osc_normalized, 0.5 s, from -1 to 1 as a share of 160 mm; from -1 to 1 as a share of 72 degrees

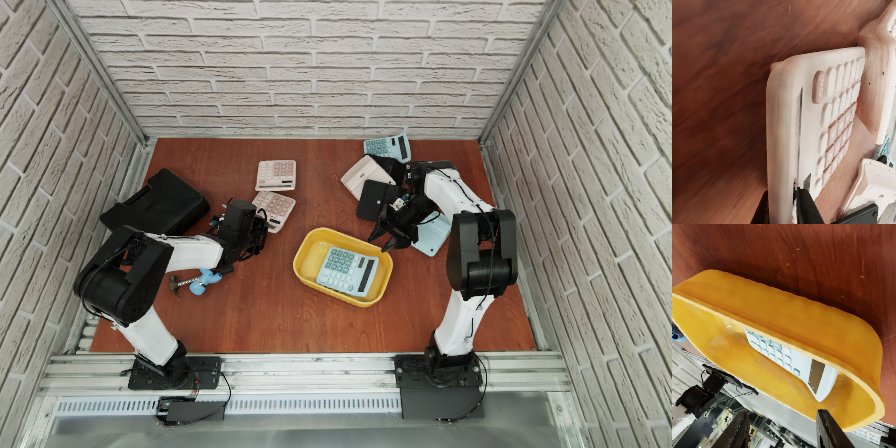R 287 -174 115, -24 58 -78, -36 -80 -48, 43. L 380 133 37, 67 -24 -70, 66 -25 71, 14. Camera -122 -48 911, 50 -2 -86, -1 -100 2

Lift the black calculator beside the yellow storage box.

[0.760, -0.347, 0.055, -0.152, -0.332, -0.007, 0.04, -0.136, 0.022, 0.302, 0.002, 0.000, -0.029, 1.00]
